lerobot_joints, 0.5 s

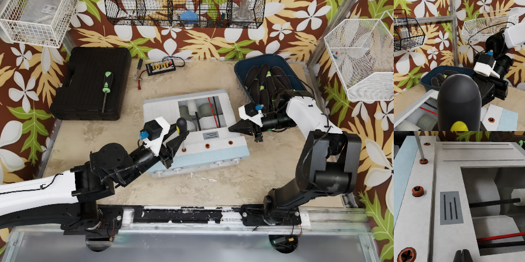R joints -5 90 61 -74 -67 -106, 245 -171 180, -2 93 -37, 100 3 3, 0. L joints -73 54 38 18 -23 3, 166 -10 324, 64 -77 1, -77 -64 -4, 27. Camera -113 -36 834, 48 -2 -88, -2 -100 1
{"right_j1.pos": -5.3, "right_j2.pos": 89.6, "right_j3.pos": 60.9, "right_j4.pos": -74.3, "right_j5.pos": -67.4, "right_j6.pos": -106.4, "right_grip.pos": 0, "left_j1.pos": -72.8, "left_j2.pos": 54.3, "left_j3.pos": 38.0, "left_j4.pos": 18.3, "left_j5.pos": -22.7, "left_j6.pos": 3.0, "left_grip.pos": 29}

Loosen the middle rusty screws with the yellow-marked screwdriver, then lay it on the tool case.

{"right_j1.pos": -5.3, "right_j2.pos": 89.9, "right_j3.pos": 59.5, "right_j4.pos": -73.8, "right_j5.pos": -63.4, "right_j6.pos": -106.3, "right_grip.pos": 0, "left_j1.pos": -87.3, "left_j2.pos": 71.7, "left_j3.pos": 47.5, "left_j4.pos": 25.5, "left_j5.pos": -70.4, "left_j6.pos": 1.6, "left_grip.pos": 0}
